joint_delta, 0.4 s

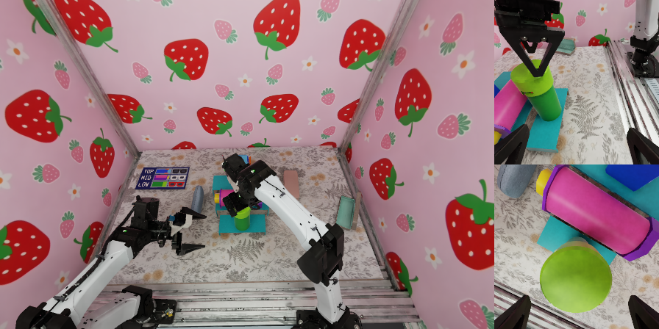R joints 45 116 122 -81 3 9, 316 -10 215, 21 15 -96, 57 -82 0, 96. L joints -8 60 37 -23 66 50, 210 124 207, 16 -94 -30, -99 -14 -9, 96. Camera -77 -64 900, 64 6 -76, 7 -100 -2

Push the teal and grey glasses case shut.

R492513642381540548501 L500500500500500500501
